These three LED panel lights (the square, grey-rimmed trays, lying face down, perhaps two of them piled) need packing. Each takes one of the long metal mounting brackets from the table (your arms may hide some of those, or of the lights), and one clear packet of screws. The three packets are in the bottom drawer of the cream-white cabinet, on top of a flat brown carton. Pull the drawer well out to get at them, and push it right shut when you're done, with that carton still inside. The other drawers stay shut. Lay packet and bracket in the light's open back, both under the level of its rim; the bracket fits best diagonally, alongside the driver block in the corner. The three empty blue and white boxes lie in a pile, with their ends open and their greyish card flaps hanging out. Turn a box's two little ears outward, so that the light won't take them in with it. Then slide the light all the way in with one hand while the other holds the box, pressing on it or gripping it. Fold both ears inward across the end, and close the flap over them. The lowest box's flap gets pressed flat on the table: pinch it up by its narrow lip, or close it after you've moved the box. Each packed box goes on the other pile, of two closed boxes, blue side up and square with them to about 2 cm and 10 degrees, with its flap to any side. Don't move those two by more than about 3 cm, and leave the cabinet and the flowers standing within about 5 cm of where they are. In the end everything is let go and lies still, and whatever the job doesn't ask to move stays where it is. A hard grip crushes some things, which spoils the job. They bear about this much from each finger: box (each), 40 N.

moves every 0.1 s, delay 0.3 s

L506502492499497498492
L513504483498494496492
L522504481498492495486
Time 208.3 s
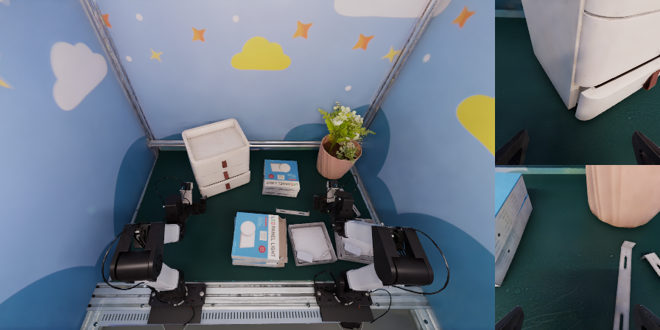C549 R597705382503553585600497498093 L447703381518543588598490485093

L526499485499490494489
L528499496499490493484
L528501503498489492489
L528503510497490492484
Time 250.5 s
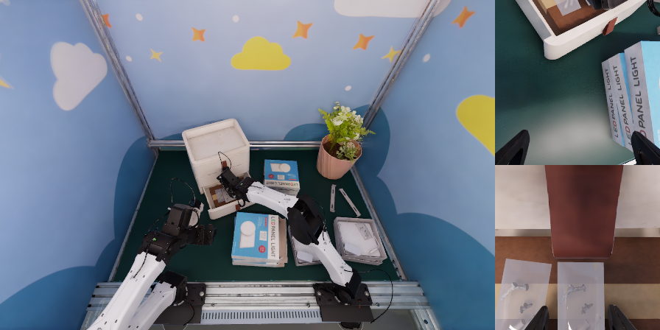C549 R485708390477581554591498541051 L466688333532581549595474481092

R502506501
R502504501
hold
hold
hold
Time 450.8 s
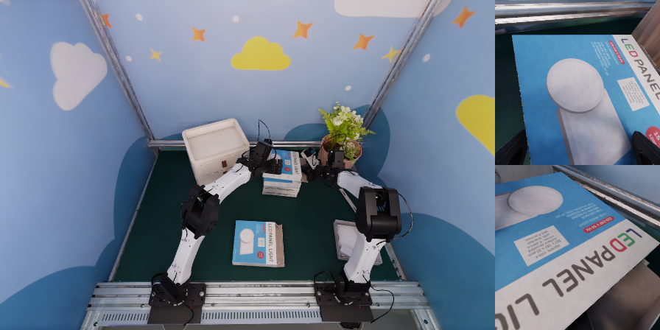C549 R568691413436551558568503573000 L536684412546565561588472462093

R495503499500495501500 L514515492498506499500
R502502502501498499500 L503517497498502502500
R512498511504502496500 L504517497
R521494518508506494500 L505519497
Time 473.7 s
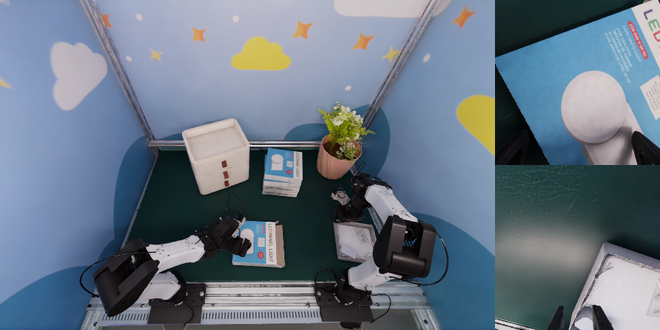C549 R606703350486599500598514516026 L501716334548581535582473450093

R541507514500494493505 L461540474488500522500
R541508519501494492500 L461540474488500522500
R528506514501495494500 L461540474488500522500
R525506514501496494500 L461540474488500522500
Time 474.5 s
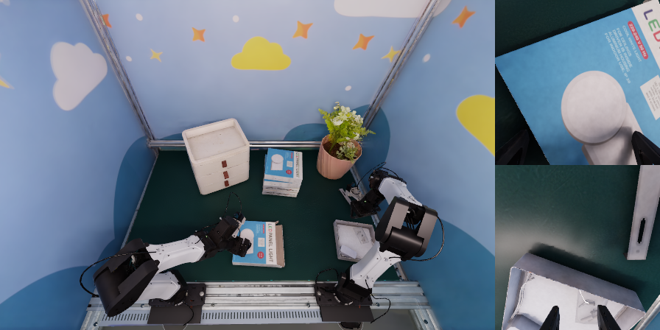C549 R627708359494600499597507524033 L501716334548581535582473450093

R514502508500498496505 L461540474488500521500
R515502509501498496500 L461540474488500522500
R514503507500499497500 L461540474488500522500
R513502506500499497500 L461540474488500522500
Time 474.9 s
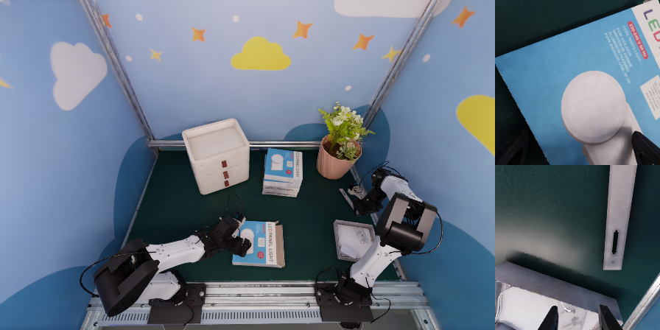C549 R632709362496600499597504525037 L501716334548581535582473450093

R512502506500499497500 L461540474488500522500
R511502505500499497500 L461540474488500522500
R511502505500499496500 L461540474488500522500
R509501504500499497500 L461540474488500521500
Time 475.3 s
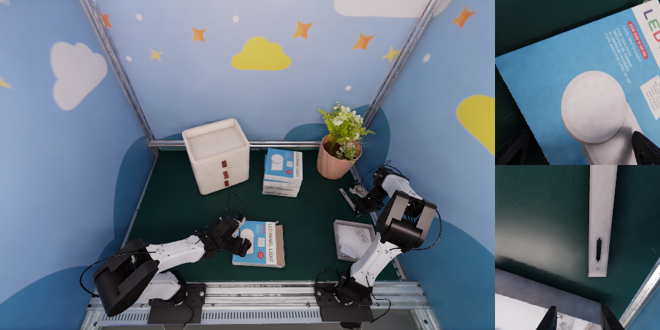C549 R636711364497600499596503526037 L501716334548581535582473450093

R507500503500499497500 L461540474488500522500
R505499502 L461540474488500522500
R505499502 L461540474488500522500
R504499502 L461540474488500522500
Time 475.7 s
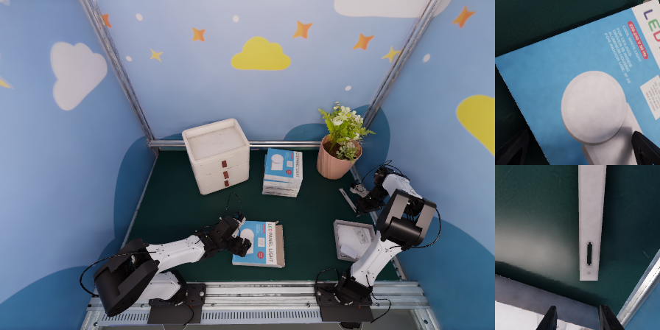C549 R637711365498600499596502527037 L501716334548581535582473450093

R504499502 L461540474488500522500
R503500501 L461540474488500522500
R502500501 L461540474488500521500
L461540474488500521500
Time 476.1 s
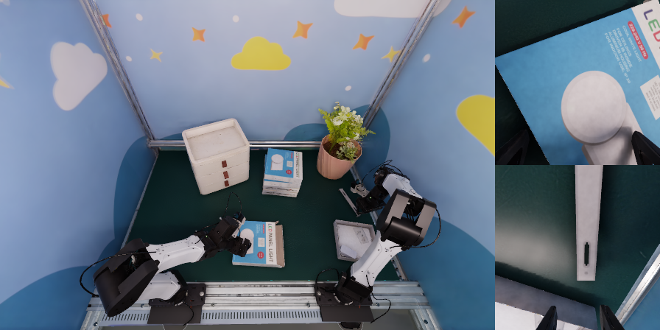C549 R638711365499600499596501528037 L501716334548581535582473450093

L461540474488500522500
L461540474488500522500
L461540474488500522500
L461540474488500522500
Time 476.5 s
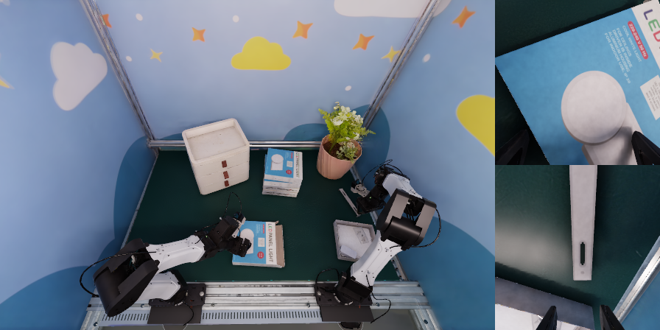C549 R638711365500600499596500528037 L501716334548580535582473450093

R501508502 L461540474488500522500
R502515503 L461540474488500522500
R502515503 L461540474488500522500
R501516501 L461540474488500522500
R500515499 L461540474488500522500
R499516497 L461540474488500522500
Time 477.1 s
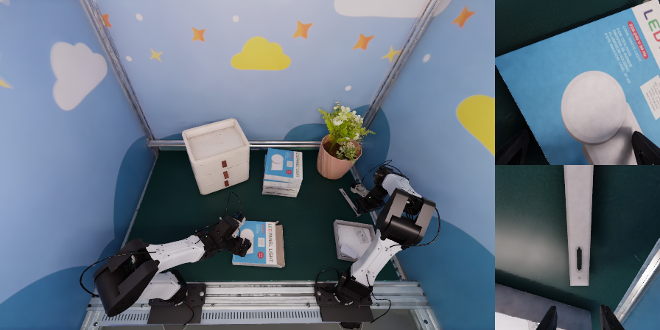C549 R639714367500600500596500528037 L501716334548580535582473450093

R497515495 L461540474488500522500
R497514494 L461540474488500522500
R497514494 L461540474488500522500
R497515493 L461540474488500522500
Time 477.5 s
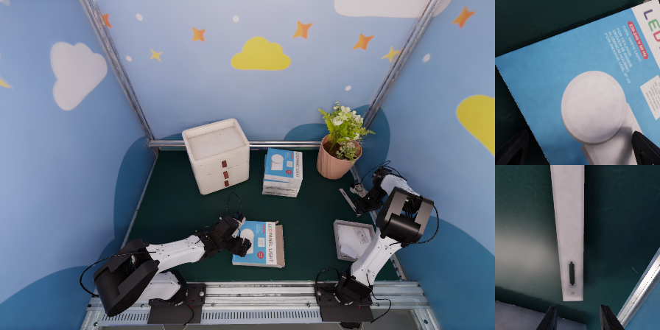C549 R640717368501600501596499528037 L501716334548580535582473450093

R496516493 L461540474488500522500
R496514493 L461540474488500522500
R497511493 L461540474488500522500
R497508493 L461540474488500522500
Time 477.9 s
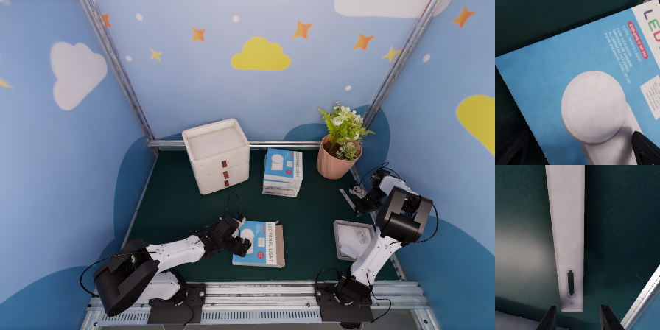C549 R640719368501600501596499528037 L501716334548580535582473450093

R496507493 L461540474488500522500
R496507492 L461540474488500522500
R496507492 L461540474488500522500
R497505493 L461540474488500522500
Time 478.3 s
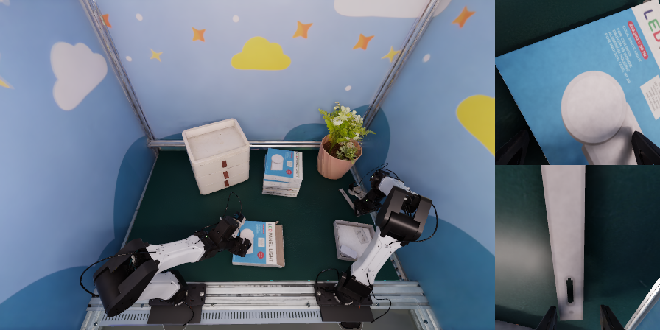C549 R640720368501600501596498528037 L501716334548580535582473450093

R498502496 L461540474488500522500
R499501498 L461540474488500522500
L461540474488500522500
L461540474488500522500
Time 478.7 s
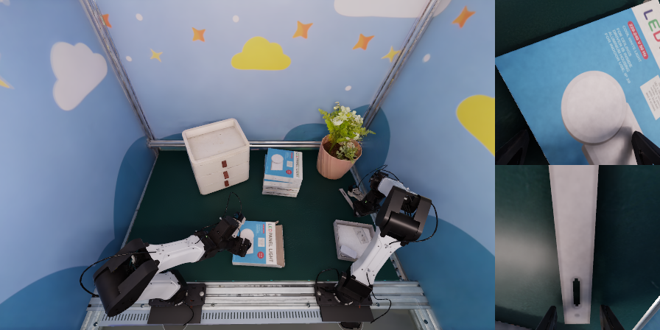C549 R639722367500600499596500528037 L501716334548580535582473450093

L461540474488500522500
R500500500500500500463 L461540474488500522500
R500500500500500500463 L461540474488500522500
R500500500501500500483 L461540474488500522500
R500500500500500500483 L461540474488500522500
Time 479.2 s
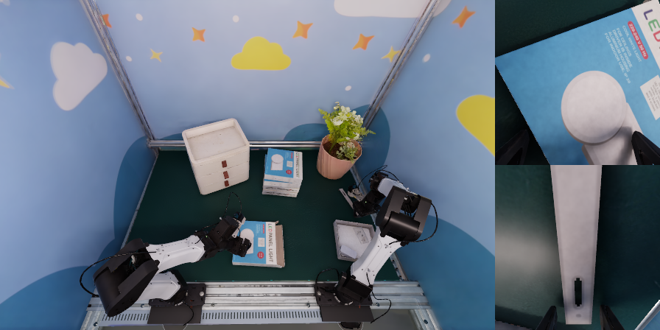C549 R639722366500600499596500528018 L501716334548580535582473450093

R500500500500500500483 L461540474488500522500
R498485497499500501490 L461540474488500522500
R496471493497501502490 L461540474488500522500
R497458491498500502490 L461540474488500522500
R499448492500499500490 L461540474488500522500
R500446486503496499490 L461540474488500522500
R499449480505493498490 L461540474488500522500
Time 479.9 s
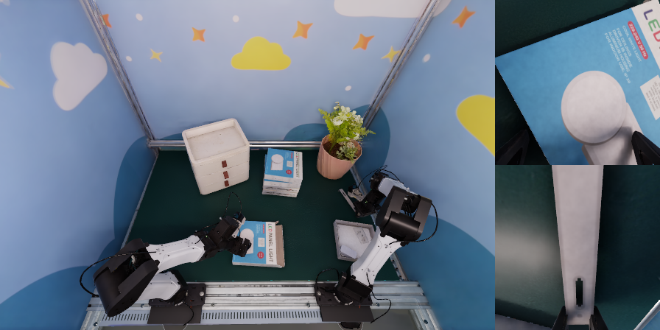C549 R638719365498600496596503528018 L501716334548580535582473450093

R497460469503490499490 L461540474488500522500
R493471461502489500490 L461540474488500522500
R491482456500488501490 L461540474488500522500
R491486456500488500490 L461540474488500522500
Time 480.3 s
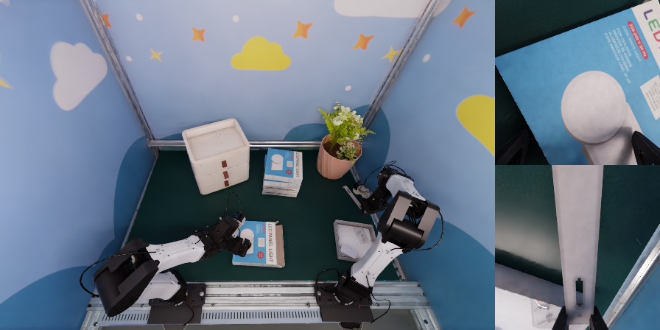C549 R640706360500600500595500531018 L501716334548580535582473450093

R492488458501487500490 L461540474488500522500
R493490459501487499490 L461540474488500522500
R494493460501488499490 L461540474488500522500
R494496460502488499490 L461540474488500522500
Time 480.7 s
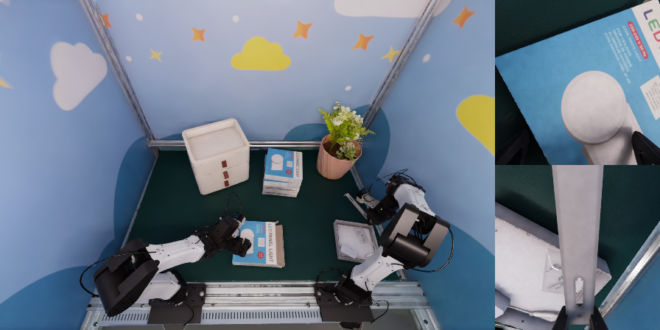C549 R637703343499600498591502541018 L501716334548580535582473450093

R495501465502490499490 L461540474488500522500
R497503471502491498490 L461540474488500522500
R499503480503492498490 L461540474488500522500
R501500490503494497490 L461540474488500522500
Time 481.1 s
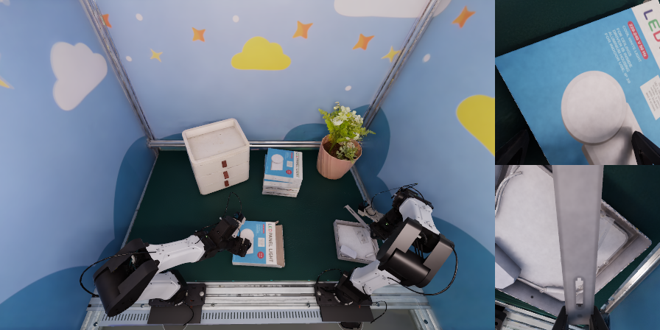C549 R635704330498600497588503548018 L501716334548580535582473450093

R502500493503495497490 L461540474488500522500
R502500494503495497490 L461540474488500522500
R501501492502496498490 L461540474488500522500
R501500493502497497490 L461540474488500522500
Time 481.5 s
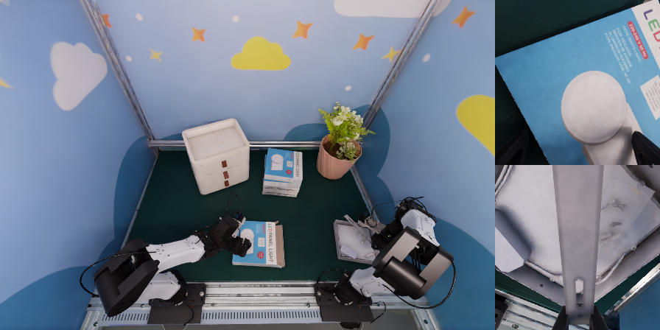C549 R634707324498600498585503553018 L501716334548580535582473450093

R501500495502497497490 L461540474488500522500
R501500495502497497490 L461540474488500522500
R502499495502497497490 L461540474488500522500
R502499495502498498490 L461540474488500522500
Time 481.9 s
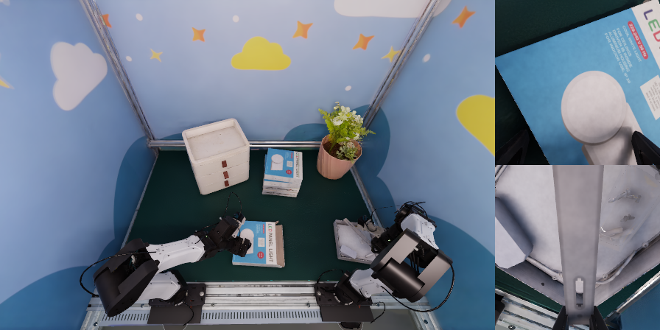C549 R634709321498600498584503555018 L501716334548580535582473450093

R502497498502498498490 L461540474488500522500
R502496500502498498490 L461540474488500522500
R501495502502499498490 L461540474488500522500
R501495501502499498490 L461540474488500522500
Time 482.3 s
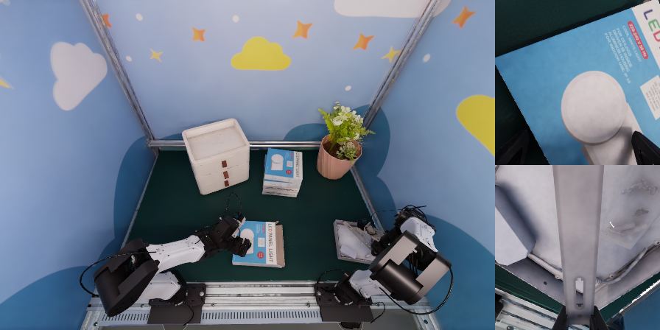C549 R634710319498600498583503556018 L501716334548580535582473450093

R501495501502500498490 L461540474488500522500
R501495501 L461540474488500522500
R501496501 L461540474488500522500
R500498501 L461540474488500522500
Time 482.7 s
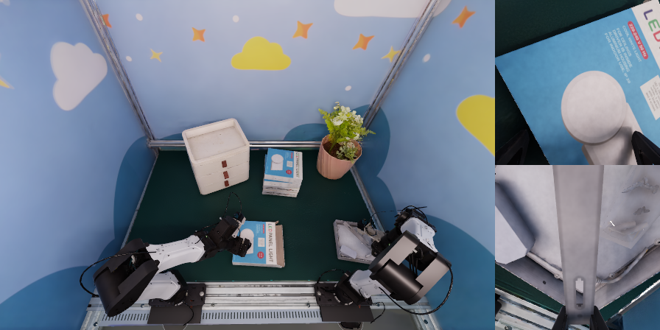C549 R634710319498600498582502557018 L501716334548580535582473450093

L461540474488500522500
L461540474488500522500
L461540474488500522500
R500506501 L461540474488500522500
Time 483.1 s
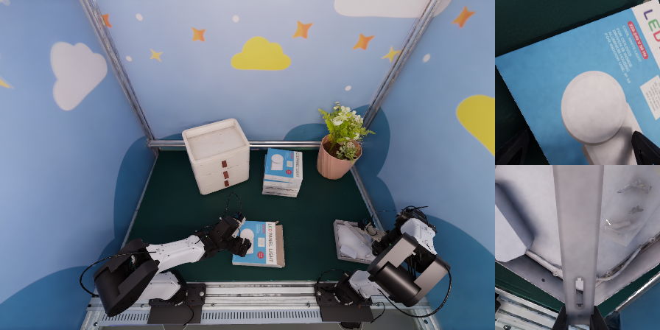C549 R634709319500600499582501557018 L501716334548580535582473450093

R500512502 L461540474488500522500
R500512502 L461540474488500522500
R501513502 L461540474488500522500
R501513502 L461540474488500522500
R500514501 L461540474488500522500
R500511501 L461540474488500522500
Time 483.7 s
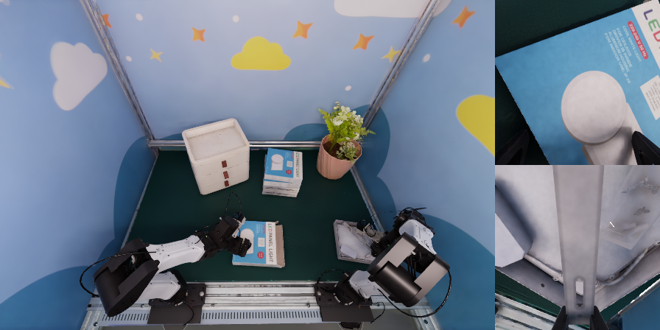C549 R634712319500600500582500557018 L501716334548580535582473450093

R501510501 L461540474488500522500
R501511501 L461540474488500522500
R500513501 L461540474488500522500
R500512501 L461540474488500522500
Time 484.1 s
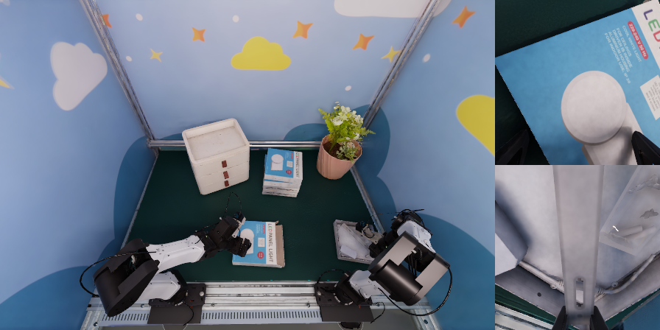C549 R634714319501600500582499557018 L501716334548580535582473450093

R500509501 L461540474488500522500
R500506501 L461540474488500522500
R500505501 L461540474488500522500
R499504500 L461540474488500522500
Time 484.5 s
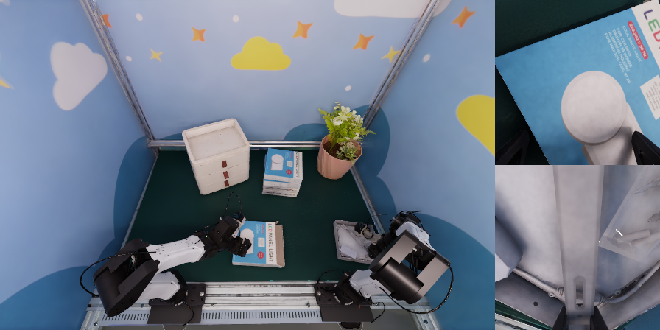C549 R634717319500600500582499557018 L501716334548580535582473450093

R499504500 L461540474488500522500
R499504500 L461540474488500522500
R499504500 L461540474488500522500
R499502500 L461540474488500522500
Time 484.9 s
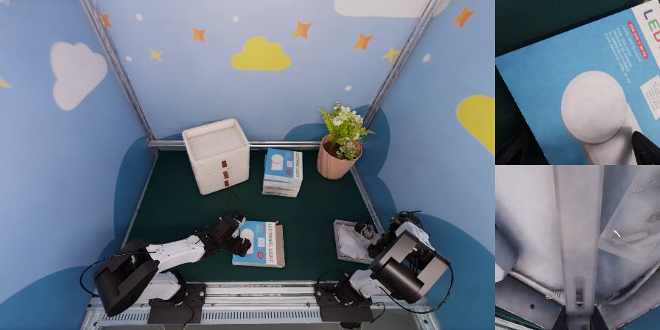C549 R634717320501600501582499557018 L501716334548580535582473450093

L461540474488500522500
L461540474488500522500
L461540474488500522500
R500500500500501500514 L461540474488500522500
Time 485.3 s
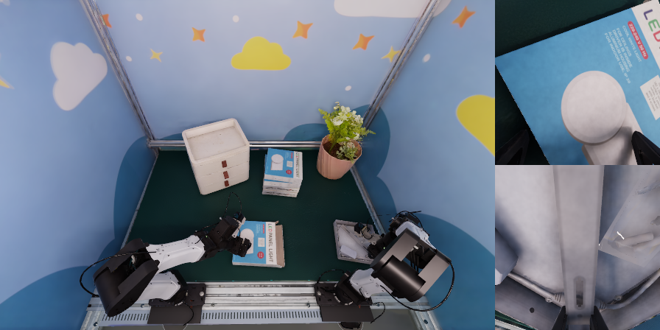C549 R634718319500600500582500557019 L501716334548580535582473450093

R500500500500501500511 L461540474488500522500
R500500500500501500509 L461540474488500522500
L461540474488500522500
L461540474488500522500
L461540474488500522500
R498486498499501501500 L461540474488500522500
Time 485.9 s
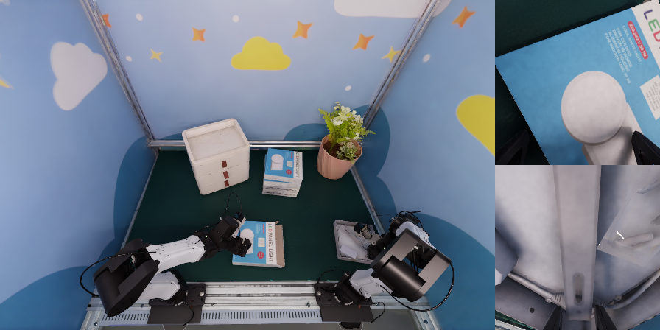C549 R634718319500600500583500556029 L501716334548580535582473450093

R495471496498501502500 L461540474488500522500
R500468501499506501500 L461540474488500522500
R507470507502511498500 L461540474488500522500
R508482509501517499500 L461540474488500522500
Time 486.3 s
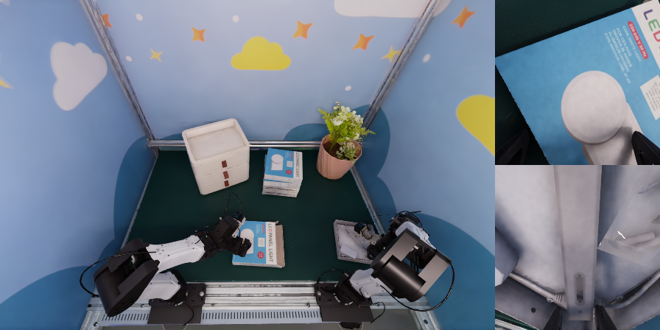C549 R634715319499600498583502555029 L501716334548580535582473450093

R507489509500522500500 L461540474488500522500
R509493512500526501500 L461540474488500522500
R511494514500528500500 L461540474488500522500
R511494516501528500500 L461540474488500522500
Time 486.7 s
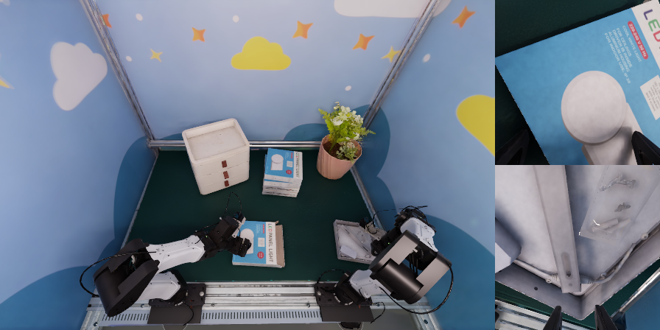C549 R636710321500600500590500543029 L501716334548580535582473450093

R512494517501528499500 L461540474488500522500
R509494514501520499500 L461540474488500522500
R508494513501517499500 L461540474488500522500
R508494513501515499500 L461540474488500522500
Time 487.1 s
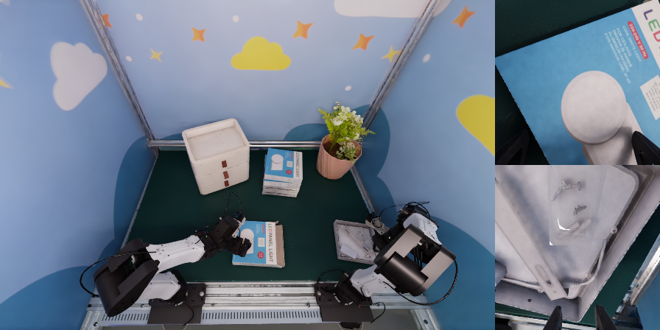C549 R640710324499600499599501517029 L501716334548580535582473450093

R509494514501514499500 L461540474488500522500
R507494511501510499500 L461540474488500522500
R506494510501509499500 L461540474488500522500
R507494511502509499500 L461540474488500522500
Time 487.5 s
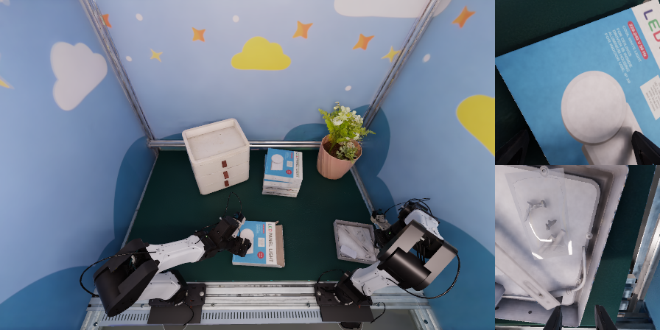C549 R642711327499600499600501500029 L501716334548580535582473450093

R508494512502510499500 L461540474488500522500
R508494513501511499500 L461540474488500522500
R506494511501508499500 L461540474488500522500
R504494509501504499500 L461540474488500522500
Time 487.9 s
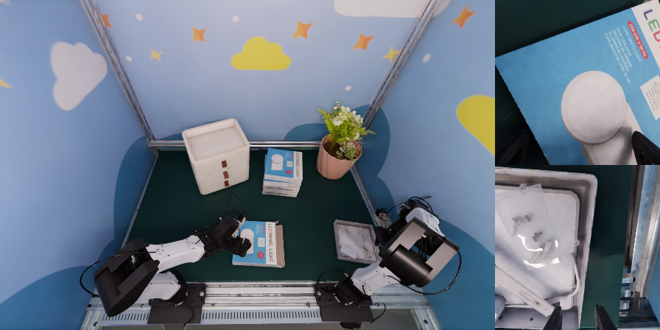C549 R643711328499600499599500490029 L501716334548580535582473450093

R502494506 L461540474488500522500
R502494506 L461540474488500522500
R502494506 L461540474488500522500
R502494506 L461540474488500522500
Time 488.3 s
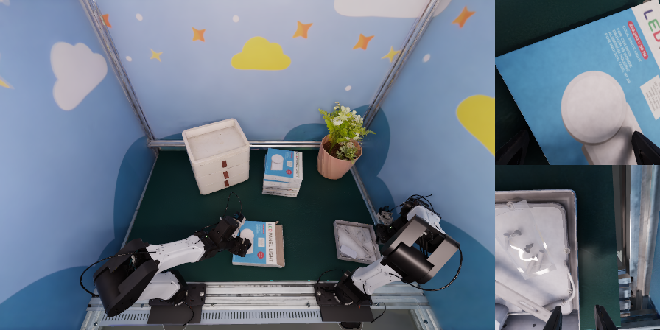C549 R644710330500600499598500483029 L501716334548580535582473450093

R501495505 L461540474488500522500
R500498502 L461540474488500522500
L461540474488500522500
L461540474488500522500
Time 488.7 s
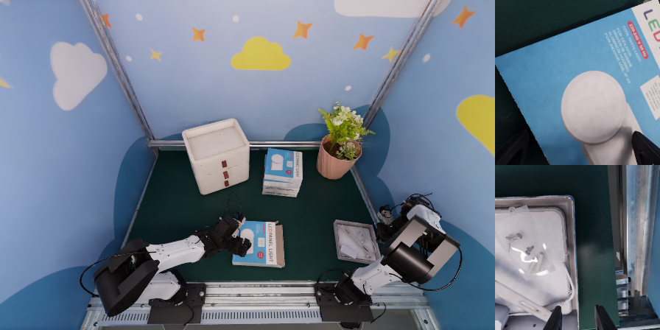C549 R645709331501600500599499483029 L501716334548580535582473450093

L461540474488500522500
L461540474488500522500
R500503501 L461540474488500522500
R500506501 L461540474488500522500
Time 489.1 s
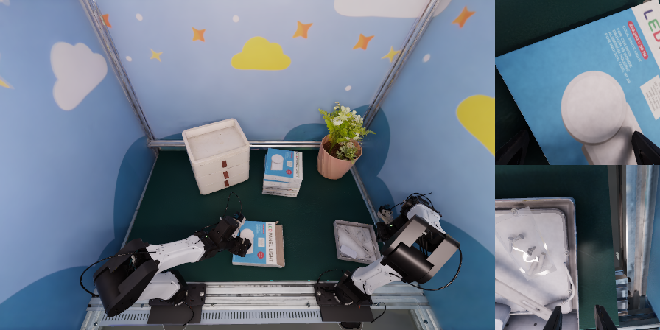C549 R645709331500600499599500483029 L501716334548580535582473450093

R500509502 L461540474488500522500
R499511502 L461540474488500522500
R499511502501499500500 L461540474488500522500
R499513501 L461540474488500522500
R498514500 L461540474488500522500
R498515500 L461540474488500522500
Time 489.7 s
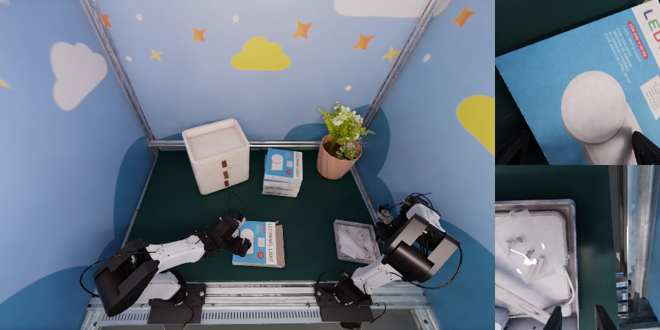C549 R645710332500600499599500484029 L501716334548580535582473450093

R498515499 L461540474488500522500
R499515500 L461540474488500522500
R499515500 L461540474488500522500
R499515500 L461540474488500522500
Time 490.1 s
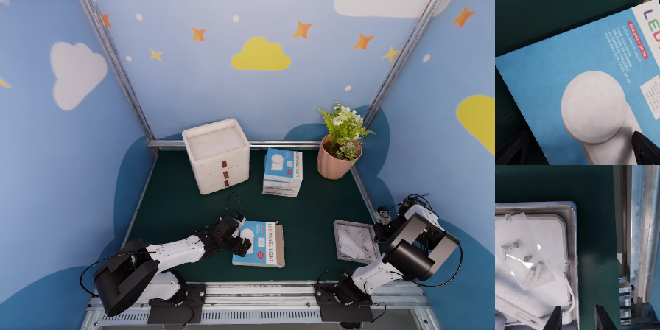C549 R645713332500600499599500483029 L501716334548580535582473450093

R498514499 L461540474488500522500
R498511499 L461540474488500522500
R498508499 L461540474488500522500
R499506500 L461540474488500522500
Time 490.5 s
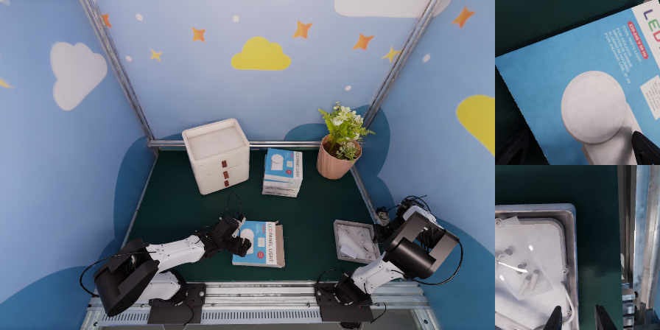C549 R645716332500600499599500483029 L501716334548580535582473450093

R498506499 L461540474488500522500
R498506499 L461540474488500522500
R498506498 L461540474488500522500
R498505499 L461540474488500522500
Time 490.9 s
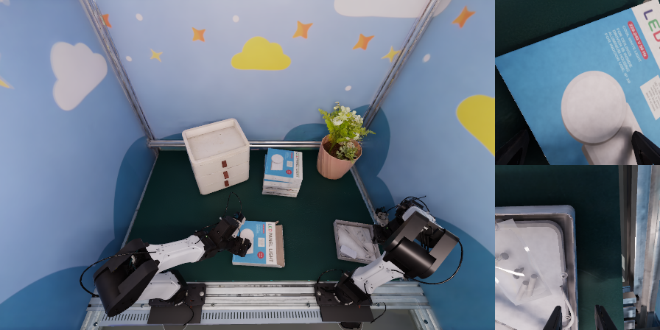C549 R645717332500600500599500483029 L501716334548580535582473450093

R499503499 L461540474488500522500
L461540474488500522500
L461540474488500522500
L461540474488500522500
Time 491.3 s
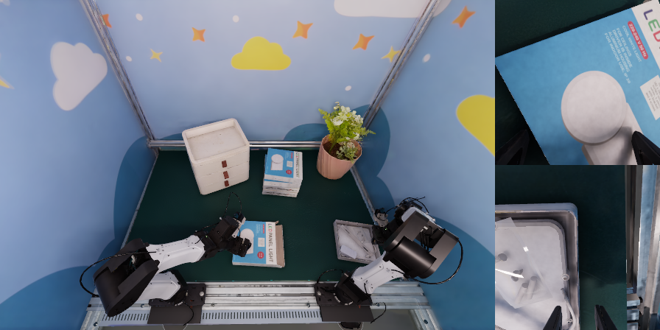C549 R645718332500600500599500483029 L501716334548580535582473450093

L461540474488500522500
R499500499500500500472 L461540474488500522500
R499500500500500500472 L461540474488500522500
R500500500500500500490 L461540474488500522500
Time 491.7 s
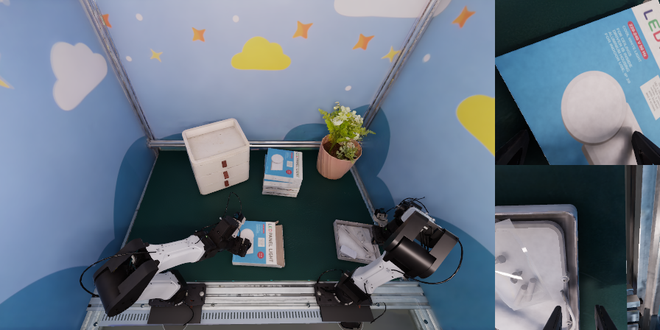C549 R645718332500600500599500483029 L501716334548580535582473450093

L461540474488500522500
L461540474488500522500
L461540474488500522500
R495485497499500502499 L461540474488500522500
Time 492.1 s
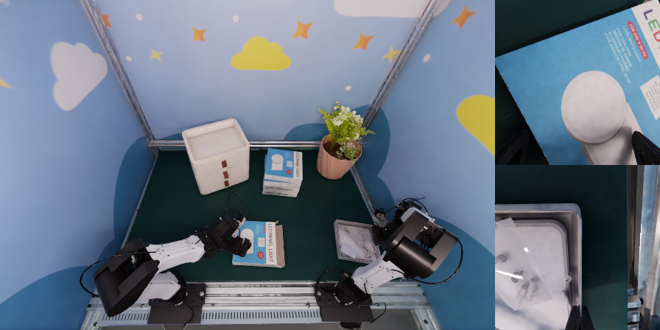C549 R645718332500600500599500484002 L501716334548580535582473450093

R491471494497500503499 L461540474488500522500
R483460494498501502499 L461540474488500522500
R477452497500501499499 L461540474488500522500
R471453498501502497499 L461540474488500522500
R466458496500503498499 L461540474488500522500
R464466495499505498499 L461540474488500522500
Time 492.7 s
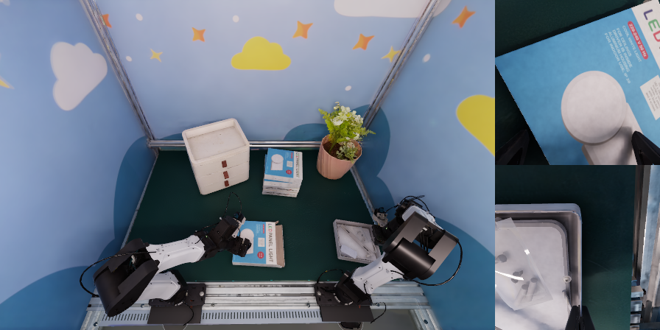C549 R641712331499600499599501485002 L501716334548580535582473450093

R462471494499506498499 L461540474488500522500
R459477492499507498499 L461540474488500522500
R457483490499507498499 L461540474488500522500
R456489487498508498499 L461540474488500522500
